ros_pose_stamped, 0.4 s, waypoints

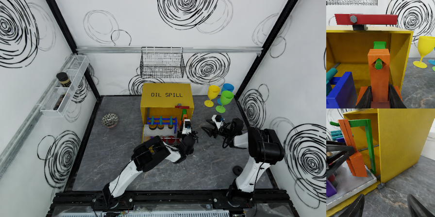R 404 -227 104, 59 78 -21, 80 -60 0, 65. L 396 -85 135, 100 0 1, 0 -100 1, 24. Camera -119 63 901, 64 -2 -77, -1 -100 1
right_pose: {position: {x: 0.4042, y: -0.2270, z: 0.1037}, orientation: {x: -0.697, y: -0.347, z: -0.561, w: 0.281}}
right_gripper: {position: 0.0654}
left_pose: {position: {x: 0.3960, y: -0.0850, z: 0.1351}, orientation: {x: 0.704, y: 0.003, z: 0.711, w: 0.006}}
left_gripper: {position: 0.0242}

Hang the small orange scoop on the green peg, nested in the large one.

right_pose: {position: {x: 0.4045, y: -0.2270, z: 0.1039}, orientation: {x: -0.697, y: -0.347, z: -0.561, w: 0.281}}
right_gripper: {position: 0.0657}
left_pose: {position: {x: 0.3964, y: -0.0841, z: 0.1345}, orientation: {x: 0.704, y: 0.006, z: 0.711, w: 0.003}}
left_gripper: {position: 0.0355}
